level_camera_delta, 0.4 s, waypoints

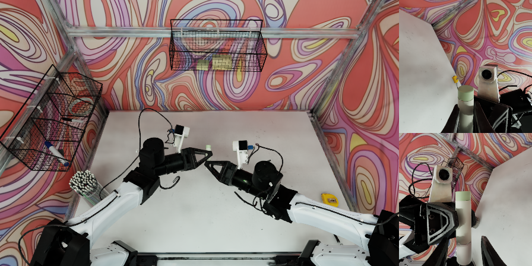R 33 621 371, -86 7 50, 30 86 41, 39. L 23 608 400, 94 11 33, 26 -86 -44, 17. Camera 880, 0 78 63, 100 0 0

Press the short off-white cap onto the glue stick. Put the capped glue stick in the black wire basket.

R547499476500499500501 L493495509497497501483
